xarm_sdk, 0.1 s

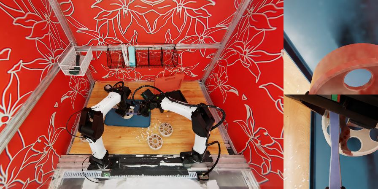R 284 61 131, 8 60 -80, 99 -15 -1, 12. L 304 170 98, -1 0 -100, 85 -53 0, 41. Camera -143 45 865, 64 -2 -77, -5 -100 -2
right.set_servo_cartesian([284.3, 61.2, 131.3, -179.3, -37.1, 81.1])
right.set_gripper_position(114)
left.set_servo_cartesian([303.6, 170.3, 98.0, -179.8, 0.4, 58.1])
left.set_gripper_position(384)

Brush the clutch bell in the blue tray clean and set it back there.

right.set_servo_cartesian([284.8, 61.5, 131.3, -179.5, -36.8, 80.4])
right.set_gripper_position(0)
left.set_servo_cartesian([304.9, 169.9, 99.5, -180.0, 0.4, 57.9])
left.set_gripper_position(186)
